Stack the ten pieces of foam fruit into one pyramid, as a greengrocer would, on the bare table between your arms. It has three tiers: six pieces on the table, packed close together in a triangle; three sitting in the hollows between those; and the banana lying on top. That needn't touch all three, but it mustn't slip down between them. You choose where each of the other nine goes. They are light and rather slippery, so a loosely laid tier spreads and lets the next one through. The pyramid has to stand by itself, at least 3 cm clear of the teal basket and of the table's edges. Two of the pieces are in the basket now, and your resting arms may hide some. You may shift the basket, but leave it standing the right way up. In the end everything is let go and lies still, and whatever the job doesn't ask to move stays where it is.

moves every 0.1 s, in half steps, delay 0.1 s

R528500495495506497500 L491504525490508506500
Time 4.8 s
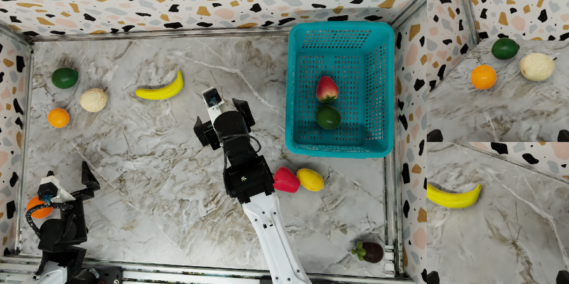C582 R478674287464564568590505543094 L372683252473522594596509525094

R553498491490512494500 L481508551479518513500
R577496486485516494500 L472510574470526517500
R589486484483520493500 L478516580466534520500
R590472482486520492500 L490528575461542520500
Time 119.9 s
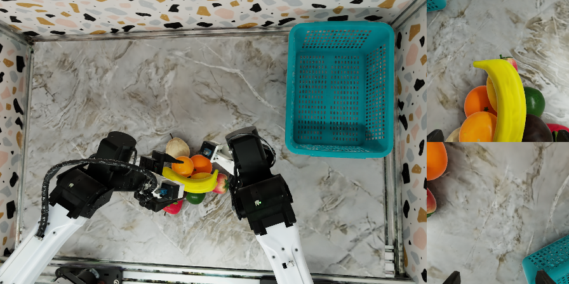C582 R497671256489595530543478587060 L454672242567573491480506402092

L491458483501504494500
L498460487502504492500
L500458491505504491500
L501458494505504491500
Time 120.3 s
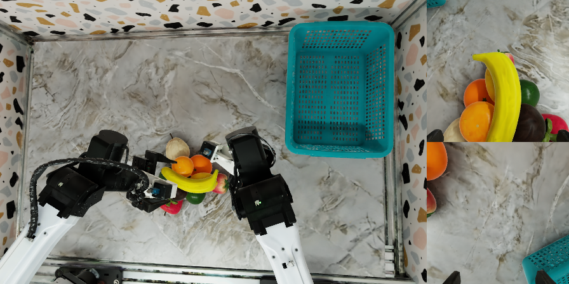C582 R497671256489595530543478587060 L452671241566574489479505402092

L502460497505502491500
L503468499504502493500
L501484498
hold
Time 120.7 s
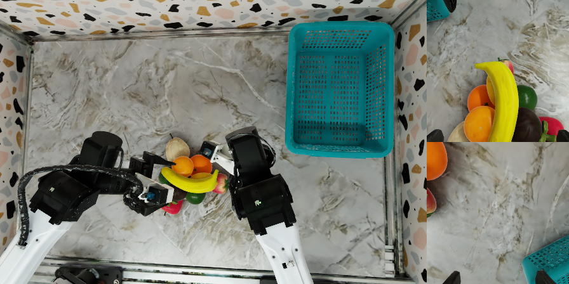C582 R497671256489595530543478587060 L452666240569572490478507403092

L500506500
L499506502
L499506502
L499506502
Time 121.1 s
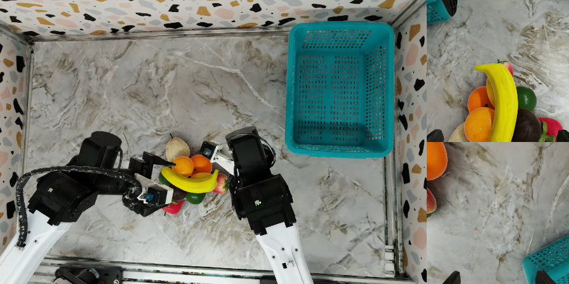C582 R497671256489595530543478587060 L452665240569571489477508403092

L499506502
L499506502
L499506502
L499506502
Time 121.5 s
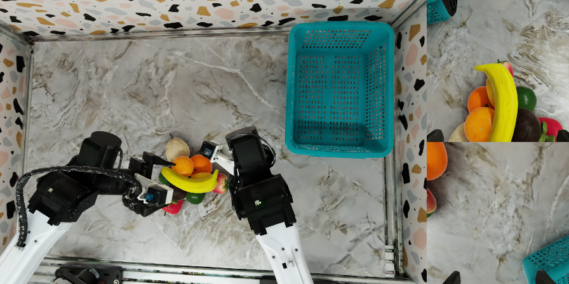C582 R497671256489595530543478587060 L452665240569571489477508403092

L499506502
L499506502
L500506500
L500506500
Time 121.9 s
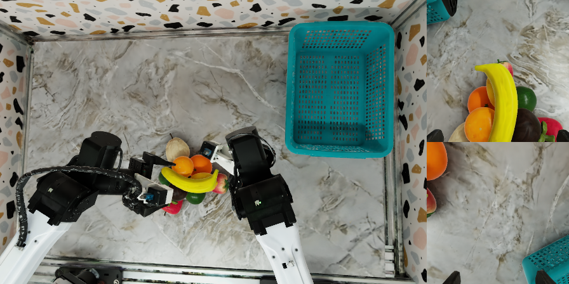C582 R497671256489595530543478587060 L452665240569571489477508403092

L499506502
L499506502
L500506500
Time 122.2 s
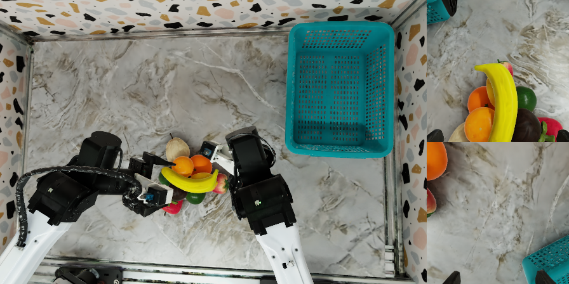C582 R497671256489595530543478587060 L452665240569571489477508403092

L500506500
L500504500
L500506500
L499504502
done
